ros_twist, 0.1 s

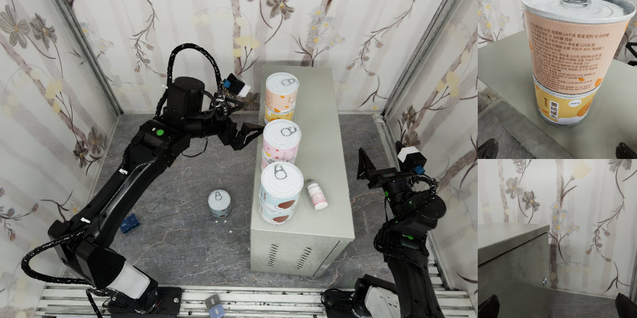R 321 -325 323, 96 20 19, 20 -98 0, 94. L 362 14 399, 46 -81 -37, -86 -51 4, 93. Camera -118 14 926, 56 3 -83, 3 -100 -2

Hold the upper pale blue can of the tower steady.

right_twist: {linear: {x: -0.125, y: 0.088, z: 0.207}, angular: {x: 0.01, y: -0.09, z: 0.60}}
right_gripper: {position: 0.094}
left_twist: {linear: {x: -0.019, y: 0.147, z: -0.200}, angular: {x: -0.03, y: -0.02, z: 0.09}}
left_gripper: {position: 0.094}
